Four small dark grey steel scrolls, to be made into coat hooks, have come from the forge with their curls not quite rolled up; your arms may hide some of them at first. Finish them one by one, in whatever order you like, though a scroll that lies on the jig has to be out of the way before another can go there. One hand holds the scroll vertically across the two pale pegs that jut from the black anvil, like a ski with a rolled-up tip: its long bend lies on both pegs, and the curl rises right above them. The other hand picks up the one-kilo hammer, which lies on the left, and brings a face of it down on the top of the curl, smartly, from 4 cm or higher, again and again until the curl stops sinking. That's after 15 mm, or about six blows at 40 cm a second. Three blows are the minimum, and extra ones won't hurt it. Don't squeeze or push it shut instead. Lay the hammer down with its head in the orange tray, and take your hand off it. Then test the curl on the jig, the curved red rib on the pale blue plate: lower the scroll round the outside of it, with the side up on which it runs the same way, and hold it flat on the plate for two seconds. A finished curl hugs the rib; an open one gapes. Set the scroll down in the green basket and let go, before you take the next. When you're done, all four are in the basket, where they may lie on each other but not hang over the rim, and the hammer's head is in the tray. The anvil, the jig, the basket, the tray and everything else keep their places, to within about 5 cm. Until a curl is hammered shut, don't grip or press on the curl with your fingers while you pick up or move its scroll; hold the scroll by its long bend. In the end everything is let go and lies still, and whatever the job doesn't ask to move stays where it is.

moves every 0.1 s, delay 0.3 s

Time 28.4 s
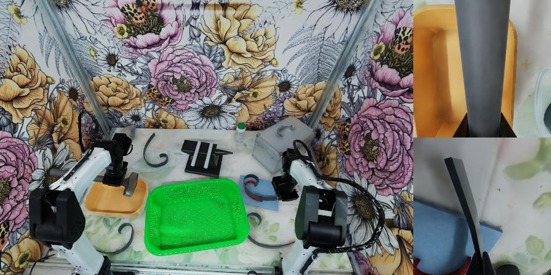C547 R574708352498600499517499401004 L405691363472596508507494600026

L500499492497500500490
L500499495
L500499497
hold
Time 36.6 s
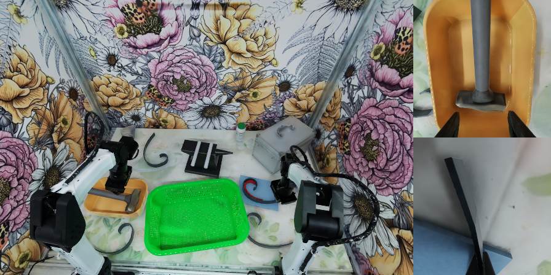C547 R575717353498600499522500402004 L409690357471596503510500599052

R501502500
R501502500
R500496500500500500497
R499490501501500501497
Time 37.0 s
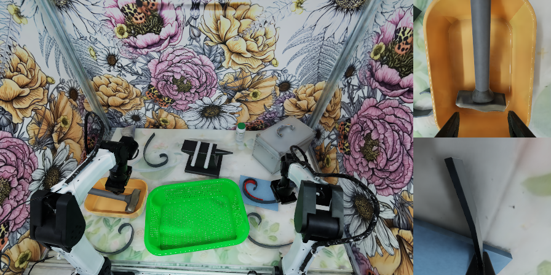C547 R575717353498600499522500402004 L409690357471596503510500599052

R499478499500500501497
R498465497499500501497
R498443496499500501497
R496423495499500502497
R488414494501500502497
R481412490502499502497
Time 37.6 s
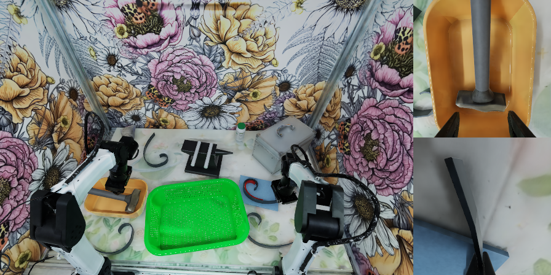C547 R576713353499600497523497403004 L409690357471596503510500599052

R461431479501495502497
R444449471500492502497
R426467464500489503497
R420477462500488503497
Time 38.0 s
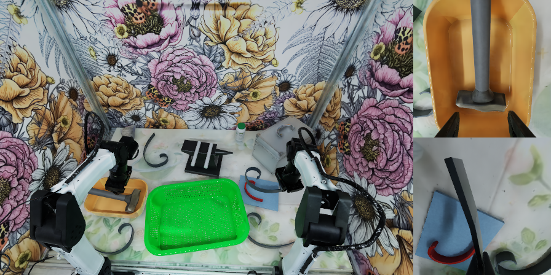C547 R575692356501600502525501403004 L409690357471596503510500599052

R420485459500488503497
R421487459500488503497
R423487460500489503497
R424486461500489503497
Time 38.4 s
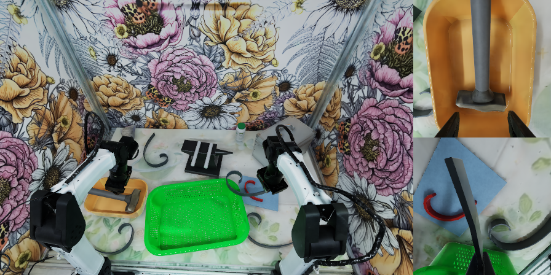C547 R550687347500600501545501411004 L410690357471596503510500599052

R424485462500488503497
R424486464500488504497
R423488470501488505497
R423491475502488506497
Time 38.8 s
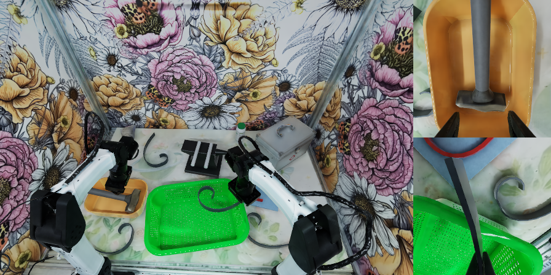C547 R524688336501600500563500423004 L410690357471596503510500599052

R434503484504491508497
R443513491505494509497
R463529497504498509497
R478543500503501507497
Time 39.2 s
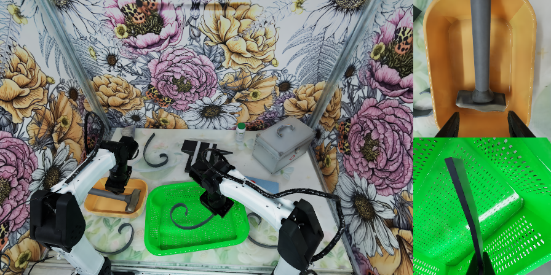C547 R501690328500600501578500437004 L410690357471596503510500599052

R490548499501502504497
R492545499500503503497
R491532500501503504497
R492523500501503504497
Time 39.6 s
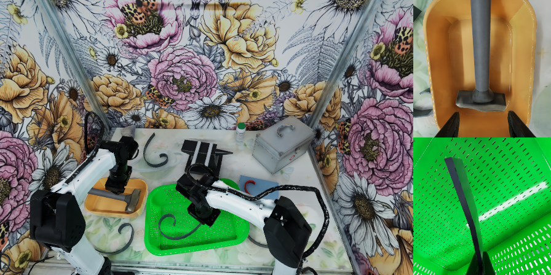C547 R496706326499600501580501441004 L410690357471596503510500599052

R494512498500503503497
R497505496499503501497
R497500496
R499500495499503499497
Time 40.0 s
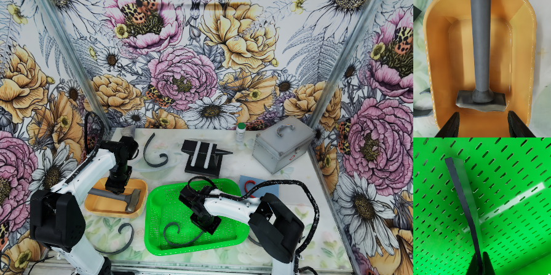C547 R496718325499600500580501440004 L410690357471596503510500599052

R500500496499503499497
R500500496499503499497
R500500496499503499497
R500500496499503499497
R500500496499503499497
R500500497
R499500498
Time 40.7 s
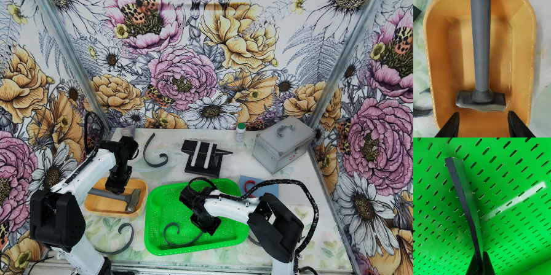C547 R496718325499600500580500440004 L410690357471596503510500599052

R499499499
hold
hold
hold
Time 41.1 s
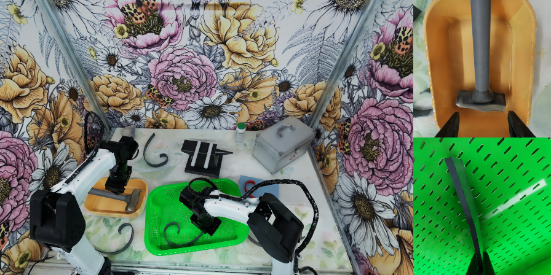C547 R496718325499600499578500438004 L410690357471596503510500599052

R499499500500499500521
R499499500500499500521
R499499500500499500516
R500496502
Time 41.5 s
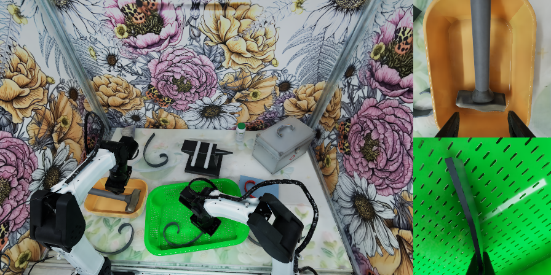C547 R496718324500600499578500438008 L410690357471596503510500599052

R500495503
R500496503
R502490501
R504486499499500499500
R506472497
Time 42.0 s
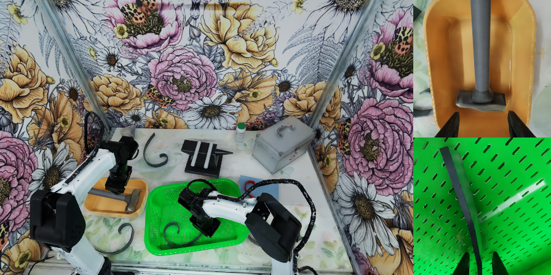C547 R496719324500600499579499438023 L410690357471596503510500599052

R507458496498499498500
R509441495499500498505
R512430493498500498500
R523432491498503497505
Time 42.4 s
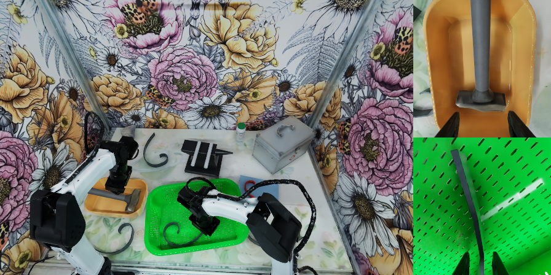C547 R495714324501600498579499438023 L410690357471596503510500599052

R535439489498506497500
R556457486497511496500
R569470485498514496500
R580483482498516496500
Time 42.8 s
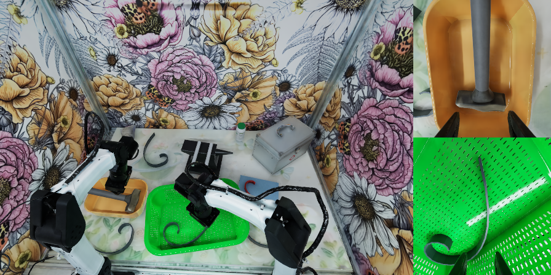C547 R496692325497600501578503437029 L410690357471596503510500599052

R585494478497516496500
R584502477497516496500
R582507477497515497500
R578512479498512497500
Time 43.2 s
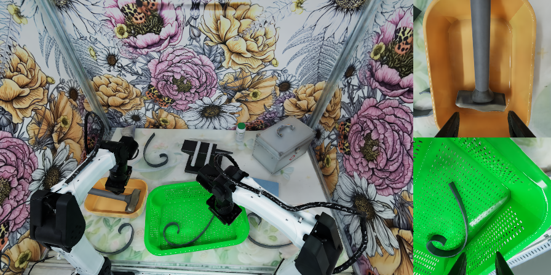C547 R517683321497600502566503425029 L410690357471596503510500599052

R576516480499511498500
R574521484500511498500
R573526487501512498500
R563532490501511498500
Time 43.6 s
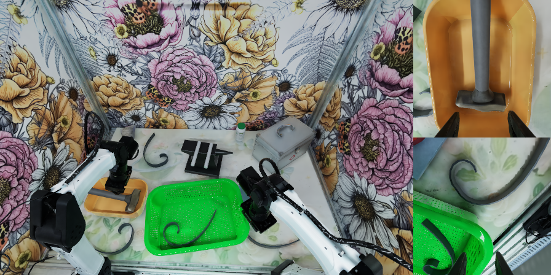C547 R543685316498600502547503412029 L410690357471596503510500599052

R554536494501510498500
R533533493499507499500
R519529492498505500500
R508519495
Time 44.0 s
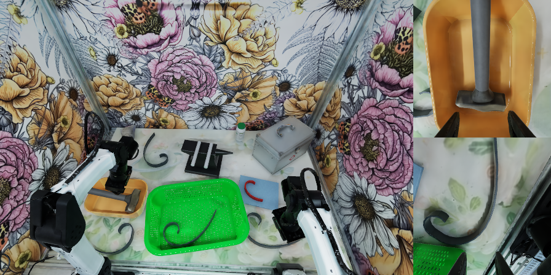C547 R566694311500600502523502403029 L410690357471596503510500599052

R503512497
R501506500
R500506499
R500506498
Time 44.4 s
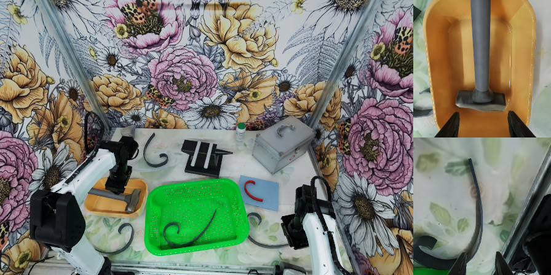C547 R571700309500600500518500402029 L410690357471596503510500599052

R500506497
R500504497
R500502498
hold
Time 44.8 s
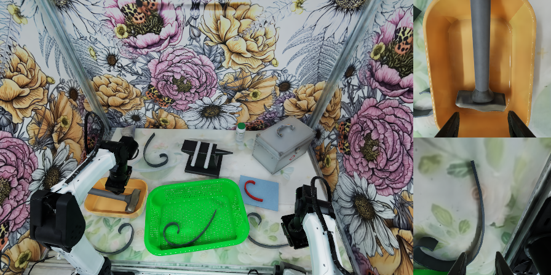C547 R571701309500600500519500402029 L410690357471596503510500599052

hold
hold
hold
hold
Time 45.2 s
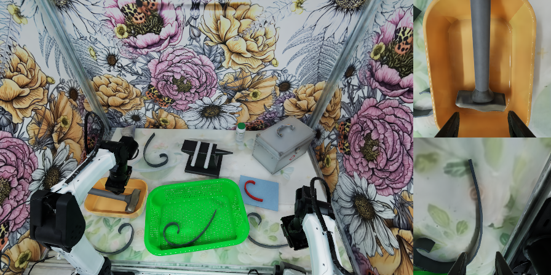C547 R571701309500600500520500402029 L410690357471596503510500599052

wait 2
R501506505502500499500 L498507506503501500500
R503512510504500499500 L497514513506501500500
R503521511505500499500 L493528512506501501500
R503526512505500499500 L489539508504501502500
R502530509503500499500 L485543504501500502500
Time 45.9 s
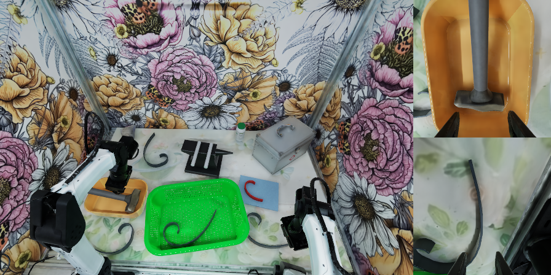C547 R571703309500600501520501402029 L410691359472596506511497599052

R502530508 L483542503
R501525507502500500500 L484537502500500502500
R501520505 L486536499498500503500
R500513503501500500500 L489529496496500503500
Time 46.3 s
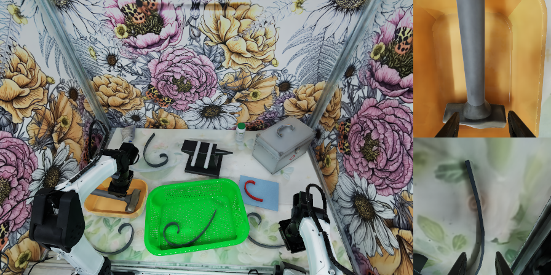C547 R571712309500600501520501402029 L407702359472596508511495599052

R499510499499500501500 L490525492494499502500
R499506500 L491519491494499502500
R499504500 L492515492495499502500
R499502501 L494514492495500502500
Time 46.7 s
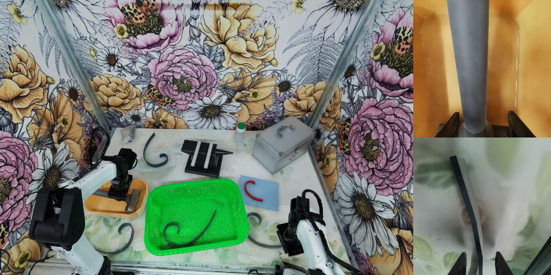C547 R571718308500600501519501402029 L405709359471595508511495599052

L495514492495500502500
L495513492495500502500
L495513492495500502500
L495511493495500502500
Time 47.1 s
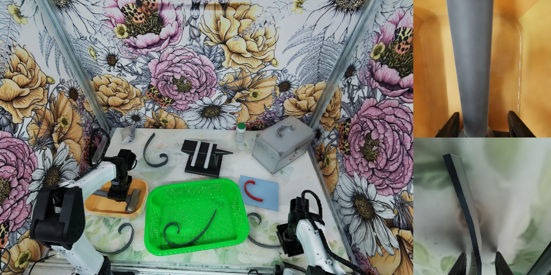C547 R571719308500600501519501402029 L404709359471595508510495599052

L496506496497500501500
L498502499
hold
hold
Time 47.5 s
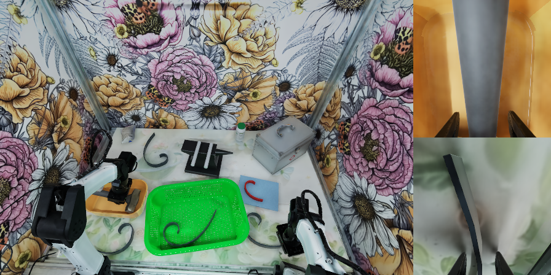C547 R571719308500600500519500402029 L403712357470595504510499599052

hold
R500500500500500500470 L500500499500500500460
R500500500500500500470 L500500499500500500460
R500500500500500500488 L500500500500500500466
